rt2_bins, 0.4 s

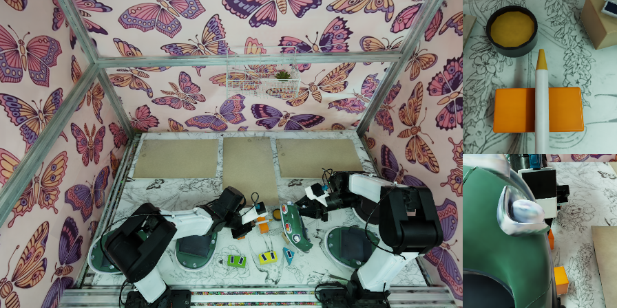R 251 -144 137, -9 96 -26, 100 8 -2, 25. L 240 -2 44, 16 -66 -73, -97 -22 -1, 7. Camera -116 61 883, 63 1 -77, -1 -100 -2

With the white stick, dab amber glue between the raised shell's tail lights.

0 128 128 128 128 128 128 255 128 128 128 128 128 128 255
